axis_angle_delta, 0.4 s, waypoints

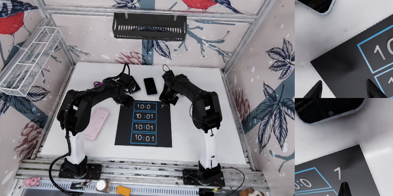R 399 -118 37, 1 17 -99, -42 -89 -16, 0. L 390 123 42, 22 -11 -97, -47 -88 -1, 63. Camera -113 -13 872, 55 1 -83, 5 -100 2

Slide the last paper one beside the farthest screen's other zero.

right position: 0.2 0.8 -1.7; rotation: 0.03 -0.32 0.95 0.3
left position: 0.1 0.2 -2.6; rotation: -0.37 0.82 0.44 0.3; gripper: 6.4
